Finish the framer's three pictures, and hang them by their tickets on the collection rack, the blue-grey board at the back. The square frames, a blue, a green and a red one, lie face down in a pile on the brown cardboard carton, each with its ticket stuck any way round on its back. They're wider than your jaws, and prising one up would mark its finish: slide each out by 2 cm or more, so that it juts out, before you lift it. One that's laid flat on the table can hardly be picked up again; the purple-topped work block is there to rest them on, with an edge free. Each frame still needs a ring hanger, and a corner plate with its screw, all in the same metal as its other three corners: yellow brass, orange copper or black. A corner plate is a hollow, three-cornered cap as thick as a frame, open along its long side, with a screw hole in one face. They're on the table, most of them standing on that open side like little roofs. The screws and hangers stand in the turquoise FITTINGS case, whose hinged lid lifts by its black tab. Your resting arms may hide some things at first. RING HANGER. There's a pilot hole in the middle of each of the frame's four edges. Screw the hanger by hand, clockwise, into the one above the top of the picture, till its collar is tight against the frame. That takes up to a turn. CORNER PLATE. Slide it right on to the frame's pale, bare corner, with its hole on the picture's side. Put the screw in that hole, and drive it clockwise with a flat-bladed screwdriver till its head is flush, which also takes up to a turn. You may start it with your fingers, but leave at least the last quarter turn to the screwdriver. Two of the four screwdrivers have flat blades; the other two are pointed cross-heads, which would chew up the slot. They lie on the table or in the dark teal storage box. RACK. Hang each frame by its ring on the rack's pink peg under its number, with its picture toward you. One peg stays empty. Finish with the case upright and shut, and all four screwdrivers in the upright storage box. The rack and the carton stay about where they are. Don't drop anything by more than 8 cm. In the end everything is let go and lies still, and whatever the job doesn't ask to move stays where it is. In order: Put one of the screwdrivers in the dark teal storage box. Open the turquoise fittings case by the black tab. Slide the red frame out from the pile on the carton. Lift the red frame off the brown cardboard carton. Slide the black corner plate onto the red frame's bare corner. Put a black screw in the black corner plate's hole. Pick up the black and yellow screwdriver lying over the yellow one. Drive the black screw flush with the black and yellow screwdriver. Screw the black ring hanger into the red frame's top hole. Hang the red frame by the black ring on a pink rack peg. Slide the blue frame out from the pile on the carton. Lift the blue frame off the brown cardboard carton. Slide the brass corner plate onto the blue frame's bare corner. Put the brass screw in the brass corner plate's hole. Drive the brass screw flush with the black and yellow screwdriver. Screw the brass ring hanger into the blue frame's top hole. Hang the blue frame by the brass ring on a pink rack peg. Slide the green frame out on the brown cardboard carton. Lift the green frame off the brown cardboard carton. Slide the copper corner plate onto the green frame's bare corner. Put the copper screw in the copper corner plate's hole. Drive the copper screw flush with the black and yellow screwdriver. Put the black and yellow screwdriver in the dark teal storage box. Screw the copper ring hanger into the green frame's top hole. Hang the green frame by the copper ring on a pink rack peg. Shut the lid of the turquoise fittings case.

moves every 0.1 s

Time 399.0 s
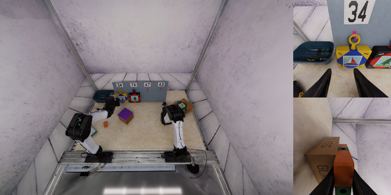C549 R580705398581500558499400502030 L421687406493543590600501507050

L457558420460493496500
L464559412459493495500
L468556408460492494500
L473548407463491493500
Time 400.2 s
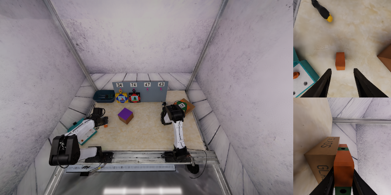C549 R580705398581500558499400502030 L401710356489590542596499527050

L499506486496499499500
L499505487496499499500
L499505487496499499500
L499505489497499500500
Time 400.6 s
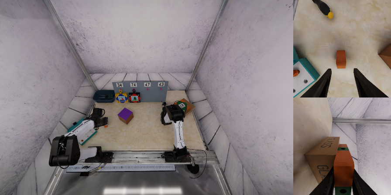C549 R580705398581500558499400502030 L401711354489591540596499528050

L500503493
L500502497
hold
hold
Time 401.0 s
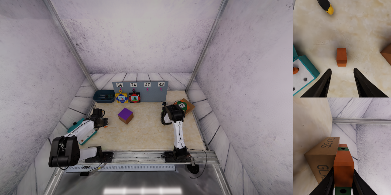C549 R580705398581500558499400502030 L401711353490592539596499528050

hold
L498508505
L496516510499499501500
L495523514500500501500
L494525518
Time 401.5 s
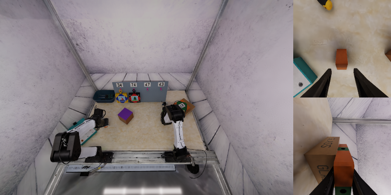C549 R580705398581500558499400502030 L400717354489593536596500529050

L494522515
L495519513502500501500
L497512510
L497506509
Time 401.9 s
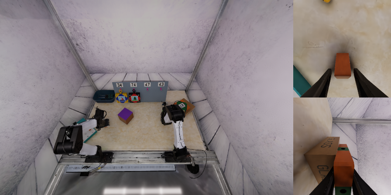C549 R580705398581500558499400502030 L399722356489593536595500530050

L498502507
L498502505
L498502503
L498503503
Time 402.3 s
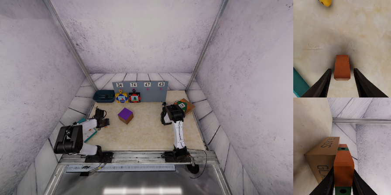C549 R580705398581500558499400502030 L399722357489592537595499530050

L498503502
L499502501
hold
hold
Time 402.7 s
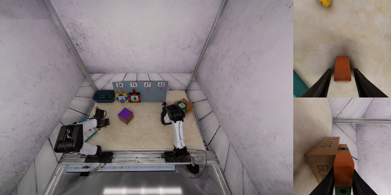C549 R580705398581500558499400502030 L399723357489592537596500529050

hold
hold
L500500500500500500494
L500500500500500500494
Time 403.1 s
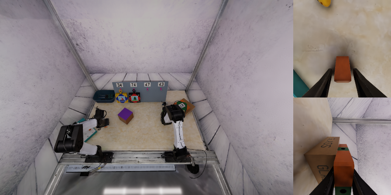C549 R580705398581500558499400502030 L399723357489592537596500529047

L500500500500500500488
L500500500500500500488
L500500500500500500488
L500500500500500500488
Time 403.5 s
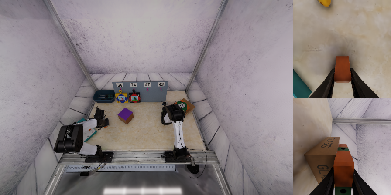C549 R580705398581500558499400502030 L399723357489592537596500529031

L500500500500500500488
L500500500500500500488
L500500500500500500494
L500500500500500500494
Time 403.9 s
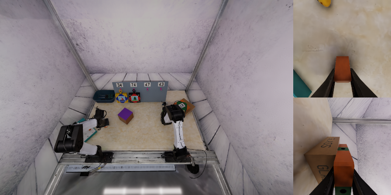C549 R580705398581500558499400502030 L399723357489592537596500529029

L500500500500500500494
L500500500500500500504
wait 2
R500486499499500500490
R500473499498500500490
R500462499
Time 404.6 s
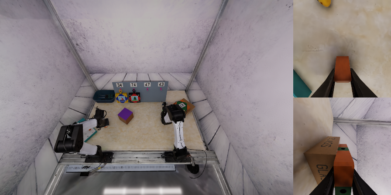C549 R580705398581503559498400508030 L399723357489592537596500529029

R500454499502500501490
R500458501508500502490
R499461502512500503490
R499463503515500504490
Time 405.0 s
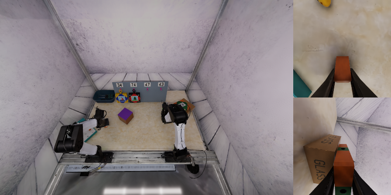C549 R580703397581507559495402518030 L399723357489592537596500529029

R500462503517501504490
R500462503517501504490
R500463503517501504490
R499463503517501504490
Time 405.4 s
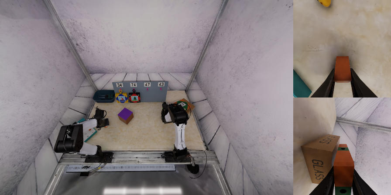C549 R580701397581506559496401516030 L399723357489592537596500529029

R500468502516501504490
R500476502513501503490
R500486501510501502490
R500493501506501501490
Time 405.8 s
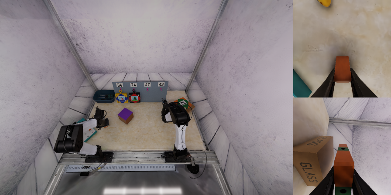C549 R580694398581502559498400506030 L399723357489592537596500529029

R500495501504500501490
hold
hold
R499501501
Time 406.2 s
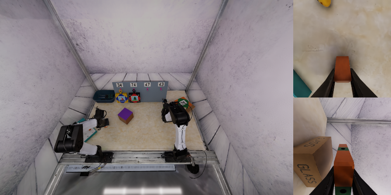C549 R580693398581501559499400503030 L399723357489592537596500529029

R499502501
R499502501
R500502501
R500502501
R499502501
R499502500
R499502500
R500502500 L500491498499500500500
R500502500 L500482496
R500503500500500501490 L501472499499501500500
R499504501501500502490 L502464504501502500500
R490498503510497509490 L506467513505508501500
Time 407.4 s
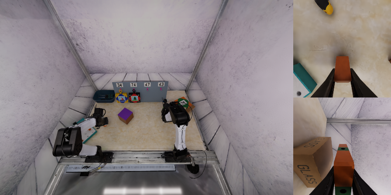C549 R580693398581501559501400501030 L399716358488592538596500528029

R481492505519493517490 L510475516507513502500
R469481505529490525490 L516481518508520503500
R459469504536488530490 L521480523510524504500
R455464501540487534490 L528473533516531506500
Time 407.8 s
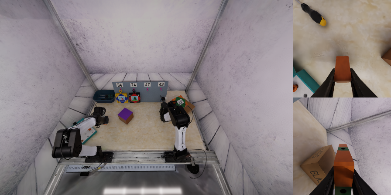C549 R571688400575502566523406476030 L401713361491590543599504512029

R456466498540487536490 L532466540520537508500
R459473495538487537490 L536459543524541510500
R460478493536487538490 L539454543526543512500
R460482491535486540490 L542450541528543513500
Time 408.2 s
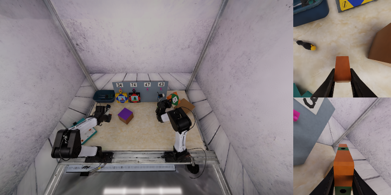C549 R557679400565499576558436450030 L410707370502582558596514477029

R460484490533486541490 L543448539530543514500
R460486490531485543490 L544447535531542515500
R460488490530485544490 L545446532531542516500
R460491491528484545490 L548448526532541516500
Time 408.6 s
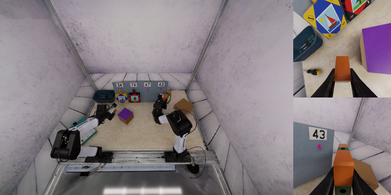C549 R544673398554498584583483447030 L421699378516569570577536447029

R459495491526484546490 L549449522532540516500
R459498492523483547490 L550450517533539515500
R458499492521483548490 L551454512533538515500
R458500492519482550490 L552458507534537514500
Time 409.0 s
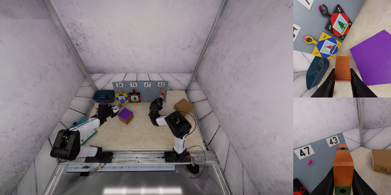C549 R530672396540498591586533462030 L434689383534554577547561437029

R457502493517482551490 L553463502533537514500
R456503493515482552490 L553469496533536514500
R456504494513482552490 L554471492534535514500
R455505494511482553490 L553474487535535513500
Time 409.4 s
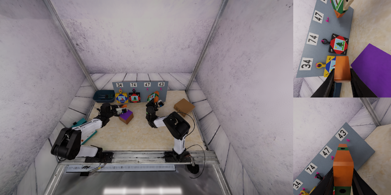C549 R517674394524500597563576484030 L448683382552539576516582446029

R454507495509482553490 L552473484535534512500
R453510495506483552490 L550472481536533510500
R453513495504483551490 L549472477537532509500
R458515494502484544490 L543475476534528507500
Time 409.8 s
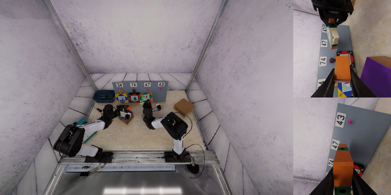C549 R504675392508501600519598498030 L461680377570526567493595471029

R463514494501486538490 L538477476531525506500
R473510495500490528490 L529481480524519503500
R479506496501492521490 L522485484518515501500
R486501498501495513490 L515489488511510500500
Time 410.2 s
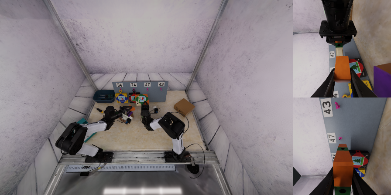C549 R497679390498502600493600497030 L469677372579517559484598493029

R491500500501497508490 L511491491507507499500
R493500500501498504490 L508492493505506499500
R494500500 L507493494503505498500
R495500500 L507494494502505498500
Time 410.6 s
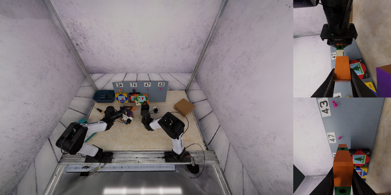C549 R497679390497502600488599498030 L470676372580515558484599497030

R495500500 L506495494502504498500
R496500500 L505496495501504499500
R497500499 L504498496
L502499498
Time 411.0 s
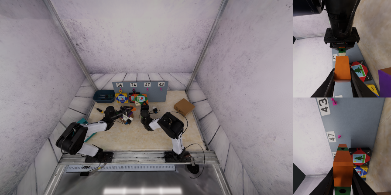C549 R495679390496502600487599498030 L471675370582514555485599498030

hold
hold
hold
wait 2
L503500507
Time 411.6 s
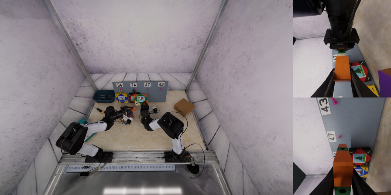C549 R495679390496501600487599498030 L471675370583514555485599498030

L506500511
L508499515500499499500
L506497513
L504495512
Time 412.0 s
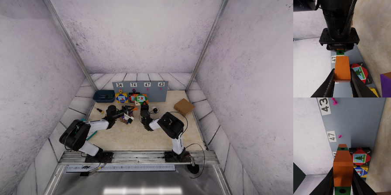C549 R495679390496501600487599498030 L473676373583515554484599497030

L503494512
L504493513
L504494513500499498500
L504495513
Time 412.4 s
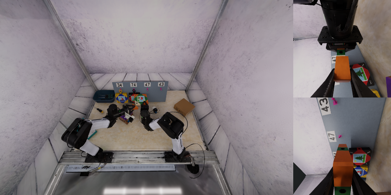C549 R495679390496501600487599498030 L475676375583514554484599498030

L503495510
L502496507
L500496505
L500496504
L500496504
L500496504
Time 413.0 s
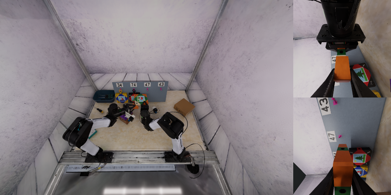C549 R495679390496501600487599498030 L475676377583514554485599497030

L500497504
L500498503
L499499502
hold
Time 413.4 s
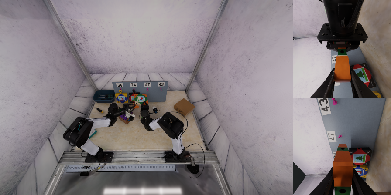C549 R495679390496501600487599498030 L475675377583513554486599497030

hold
L501499503
L502500505
L503501507
L503502507
